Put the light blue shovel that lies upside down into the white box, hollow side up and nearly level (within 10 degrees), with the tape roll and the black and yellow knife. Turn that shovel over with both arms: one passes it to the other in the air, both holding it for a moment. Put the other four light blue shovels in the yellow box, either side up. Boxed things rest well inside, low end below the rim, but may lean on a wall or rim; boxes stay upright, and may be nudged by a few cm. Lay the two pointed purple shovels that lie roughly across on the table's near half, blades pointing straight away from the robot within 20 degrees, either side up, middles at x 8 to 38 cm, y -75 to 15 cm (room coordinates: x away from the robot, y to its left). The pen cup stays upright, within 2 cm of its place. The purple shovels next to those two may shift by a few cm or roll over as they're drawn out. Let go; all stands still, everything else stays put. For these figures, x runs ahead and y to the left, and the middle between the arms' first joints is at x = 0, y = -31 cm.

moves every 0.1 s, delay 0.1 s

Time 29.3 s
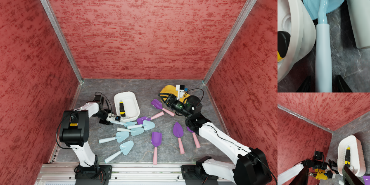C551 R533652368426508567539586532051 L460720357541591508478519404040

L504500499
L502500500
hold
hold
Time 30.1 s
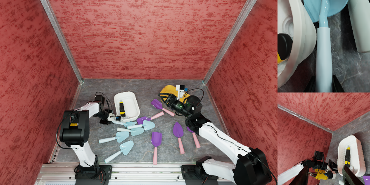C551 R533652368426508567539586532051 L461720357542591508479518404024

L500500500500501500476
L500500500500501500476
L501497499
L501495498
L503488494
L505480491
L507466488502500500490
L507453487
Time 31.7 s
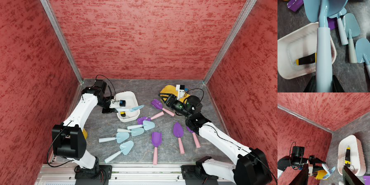C551 R533651368426508567539586532051 L474679359551585516500519402024

L561455512478462463490
L565460518477462459490
L566466519473466458490
L567470518470470456490
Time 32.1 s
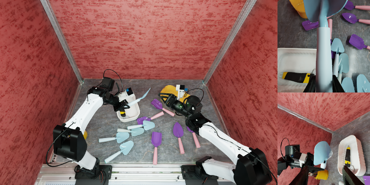C551 R533651368426508567539586532051 L492671361569570519536489407024

L566464518468476457490
L566462517465481458490
L558459515468487463490
L550459512471492467490
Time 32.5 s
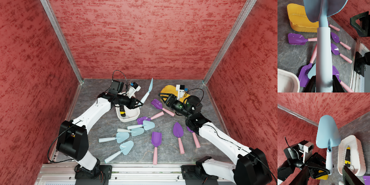C551 R533651368426508567539586532051 L512667364587547517544443431024

L535461509479495475490
L524465508487497481490
L513471506495498487490
L507476506501498491490
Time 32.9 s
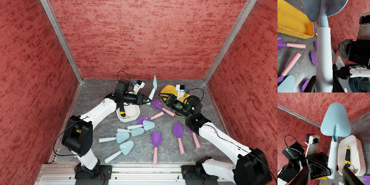C551 R533651368426508567539586532051 L522662366594531512533418452024

L504481506504499494490
L503484505506499496490
L502486505506499497490
L502487505507499497490
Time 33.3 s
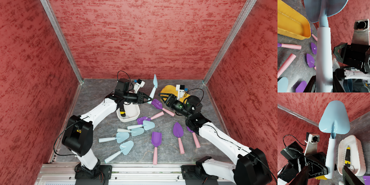C551 R533651368426508567539586532051 L523660366595528511530416456024

L502488505507499497490
L501490504506499498490
L501493503504499499490
L500495501
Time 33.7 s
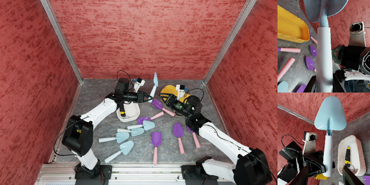C551 R533651368426508567539586532051 L523658367596525512528417452024

L500497501
L499497501
L499497501
L499497500
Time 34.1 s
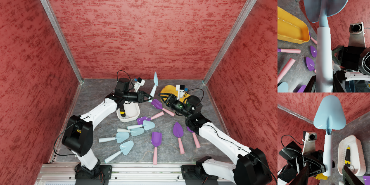C551 R533651368426508567539586532051 L524657367596525513528417452024

L499497500
L499497500
L499497499
L499497499
L499497499
L499497499
L500498500
hold
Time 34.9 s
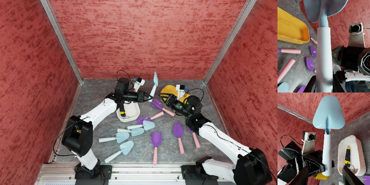C551 R533651368426508567539586532051 L523657367596525514528418451024

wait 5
R497500504
R494500508500501501500
R486501519500503502500
R479501529499504503500
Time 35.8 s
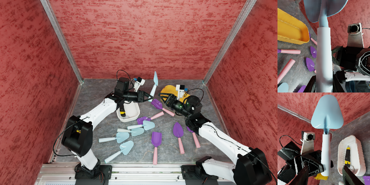C551 R533652368427508568539586532051 L523656367596525514528418451024

R473497532500503503500
R474490531503503503500
R481486523504502503500
R487487516504502503500
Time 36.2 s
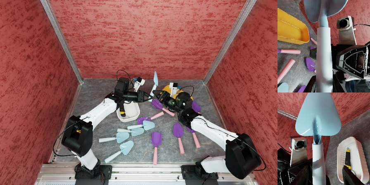C551 R526656376428511569540587528051 L523656367596525514528418451024

R493489510503502502500
R495490507503501502500
R495491506
R495492505
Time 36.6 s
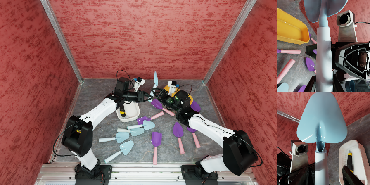C551 R524654378429509570539587529051 L523656367596525514528418451024

R495493505
R495493505
R496495504
R498497502
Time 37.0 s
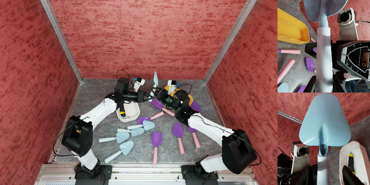C551 R523653380429507570539587530051 L523656367596525514528418451024

hold
hold
hold
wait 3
R500500500500500500460
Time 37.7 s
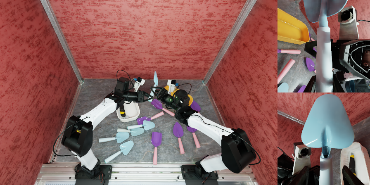C551 R523653380429507570538587531051 L523656367596525514528418451024

R500500500500500500460
R500500500500500500468
R499500499500499500480
R499500499500499500481
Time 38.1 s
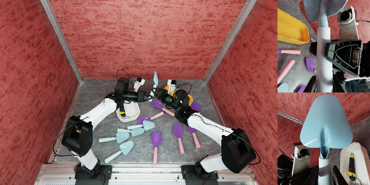C551 R523653380429507570538587530021 L523656367596525514528418451024

R499500499500500500481
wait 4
L500501500499500500528
L500501500499500500528
L500501499499500500524
R502500501
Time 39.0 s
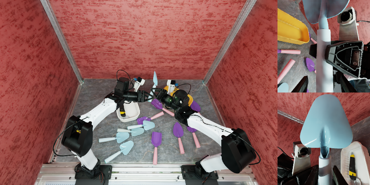C551 R522653379429507570538587530021 L523656367596525514528418451051

R503500502
R503500502
R506500499 L497500499
R508499496 L494499499
R515503494500501496490 L486497498
R522507493500501492490 L479495495
R534518499500501482490 L468492494499499499500
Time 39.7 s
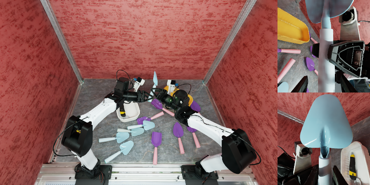C551 R524652379429507570539587531021 L522657368596525514529417452051

R540530506499501473490 L462489490500498497500
R545546518496499461490 L461491486498496495500
R546553527495496454490 L462494485495493492500
R548558532493491450490 L465498487492489488500
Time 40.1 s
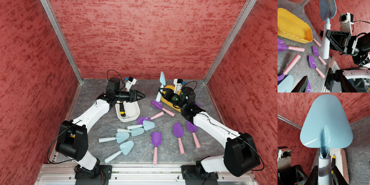C551 R538658385437522575560575528021 L511655367595524519530415456051

R550570530488487448490 L466498489491486485500
R554577522483481449490 L468495489491485481500
R556576515481476452490 L469490490493485479500
R558574507478471457490 L469487489494486478500
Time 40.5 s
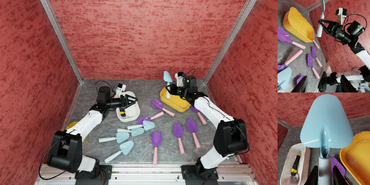C551 R555673401452554569587540529021 L499660363594515531524407472051

R558572501476467462490 L470485488495486478500
R553567493475466470490 L473484489497488480500
R548561486475467476490 L477484489499491482500
R536552478477472483490 L483484492501493486500
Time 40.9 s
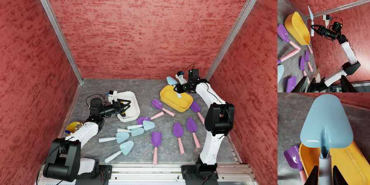C551 R575691412463580548587512547021 L490662360591502542509402484051

R526544475480476488490 L488486492502495489500
R513541473484483494490 L492487494503497493500
R505541476487489498490 L494489496503497496500
R501544479490494500490 L495491497503498497500
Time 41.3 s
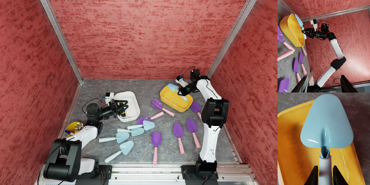C551 R583703411467589531578507562021 L487660358589494545501401485051

R501551481491496501490 L496494497502498498500
R501549485492498501490 L496496497502498499500
R501542489494498501490 L496498497
R500529491495499502490 L497498498
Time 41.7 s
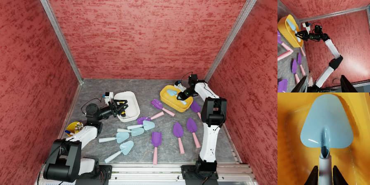C551 R583714408467591526576509565021 L487658358589492546500401484051

R500520491496499502490 L498499499
R499515490495499502490
R499515487494499502490
R499515485493499502490
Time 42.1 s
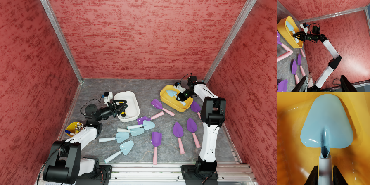C551 R584717409467590528576507565021 L486658358588491547499402483051

R499515485492499502490
R499515484492499502490
R499513485493500502490
R499509487494500502490
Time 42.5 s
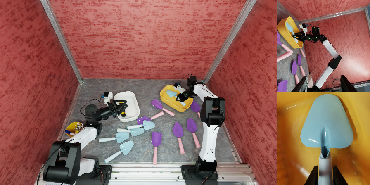C551 R584719408467591526575508565021 L486658358588491547499402483051

R499504492496500502490
R499501496
R499501497
R499500498
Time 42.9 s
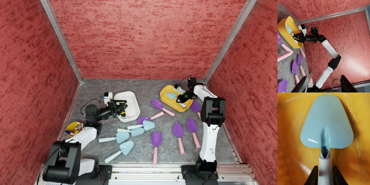C551 R584720406466591523575512565021 L486658358588491547499402483051

hold
hold
hold
hold
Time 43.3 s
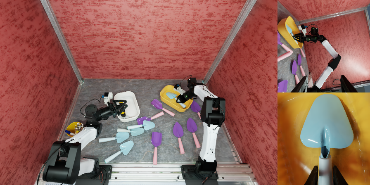C551 R583720406465591523575512565021 L486658358588491547499402483051

R500500501500500500514
R500500501500500500514
R500500501500500500512
R501497503
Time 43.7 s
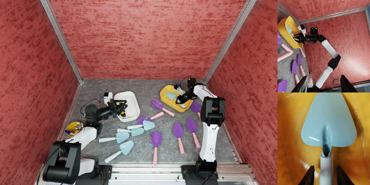C551 R583721404465592520575514564033 L486658358588491547499402483051

R501494505503500500500
R501495505503500500500
R502492504503500500500
R503488503
R505477501
R507466499
R504450495502499500500
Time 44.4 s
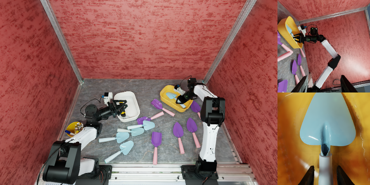C551 R584720405465592520575514564033 L486658358588491547499402483051

R500436492502498500500
R485429486503493499500
R473428479503490499500
R454440467502483499500
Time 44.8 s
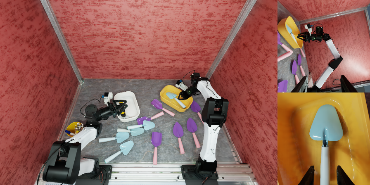C551 R585706405465591522574512566033 L486658358588491547499402483051

R438452459501478498500
R427465452501474498500
R426473449502472498500
R429482446502472498500
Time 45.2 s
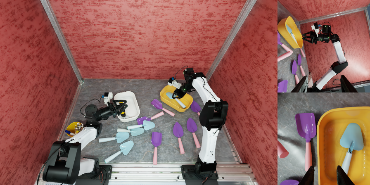C551 R565692396462591516557509582033 L486658358588491547499402483051

R432487446503472498500
R434493445504472498500
R435496445505472499500
R437502447506473499500
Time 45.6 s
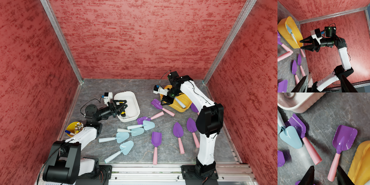C551 R542690378460592504529508595033 L486658358588491547499402483051

R439506449508473500500
R445515452508475500500
R450521456508477501500
R461524467508482501500
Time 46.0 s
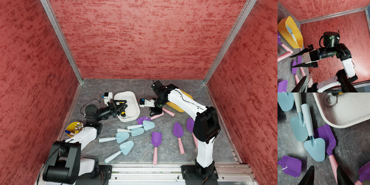C551 R521696359461592494499507600033 L486658358588491547499401483051

R470523476508485502500
R481517489507491502500
R489513496506495502500
R495507501505498502500
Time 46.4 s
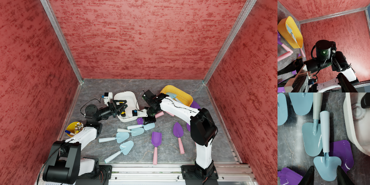C551 R512704350462592491484503599033 L486658358588491547499401483051

R498505500504499501500
R499502499503499500500
R500501498
R500500497
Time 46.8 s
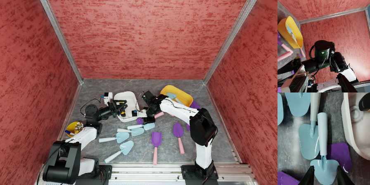C551 R511705351460591492483501599033 L486658358588491547499401483051

R501500496
R501499496
R500498498
R500495500
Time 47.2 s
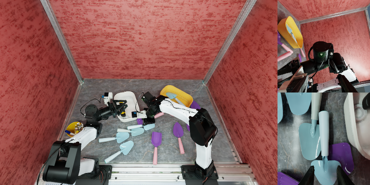C551 R511707350461592492482501598033 L486658358588491547499401483051

R500494501
R500495500
hold
hold
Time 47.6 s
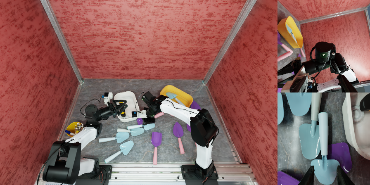C551 R511705351461592494482499598033 L486658358588491547499401483051

R500502500
hold
hold
R500502499
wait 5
R499505499
R497508499499500501500
R493517499498499501500
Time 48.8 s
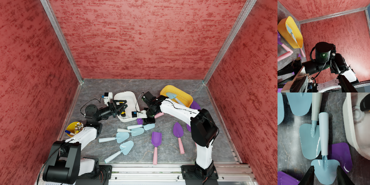C551 R511706350461592494482499598033 L486658358588491547500402483051

R488525499497499502500
R484532498497499502500
R483538496496499502500
R484533497496500502500
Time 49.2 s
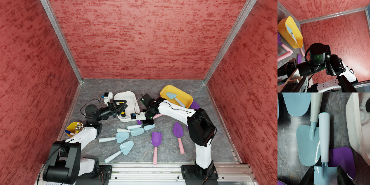C551 R509712350461592493480499598033 L486658358588491547500402483051

R485525499497501503500
R488517501498501503500
R491513500498501502500
R494510499497501502500
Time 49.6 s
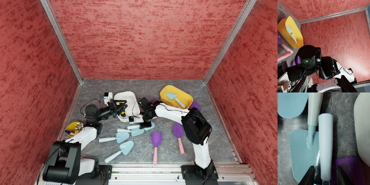C551 R506718349460591493480499598033 L486658358588491547500402483051

R496510498497501501500
R497509498497501501500
R498509497496501500500
R498508497496501500500
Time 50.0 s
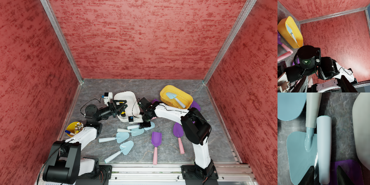C551 R505718350459591494480498598033 L486658358588491547500402483051

R498508497496501500500
R498507497497501500500
R498503499
hold
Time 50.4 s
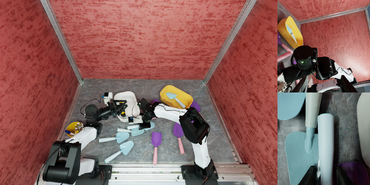C551 R505721349459591491481501598033 L486658358588491547500402483051

hold
hold
hold
R500499501500499500467
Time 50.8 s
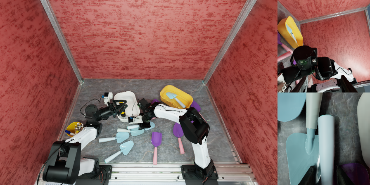C551 R505721349459591491481502598033 L486658358588491547500402483051

R500499501500500500467
R500499501500500500482
R500499501500500500482
R500499501500500500482
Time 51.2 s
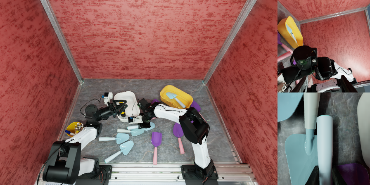C551 R505721349459591491481502598019 L486658358588491547500402483051

R501495501
R502491500
R508479500
R513468500
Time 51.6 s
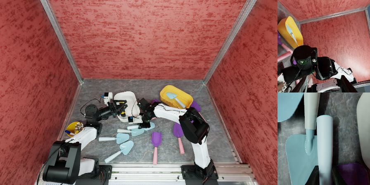C551 R505720349459591490481502598019 L486658358588491547500402483051

R518453500500505504490
R522439502501510508490
R520432506499521515490
R519437505496529519490
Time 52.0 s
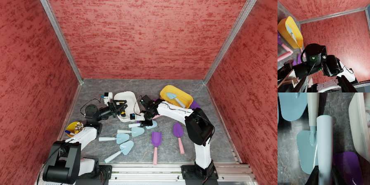C551 R508710349456589492486502599019 L486658358588491547500402483051

R511449505489538525490
R502455509486544531490
R495453513482547538490
R492446516480547543490
